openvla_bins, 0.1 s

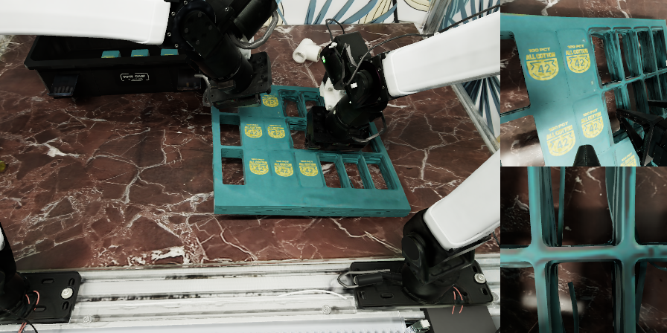R 138 -44 715, -19 31 93, 98 4 18, 49. L 10 -115 640, 36 23 90, 93 -12 -34, 0. Camera 563, 1 -62 -78

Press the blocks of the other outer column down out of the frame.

128 128 128 128 128 128 20 128 128 128 128 128 128 0
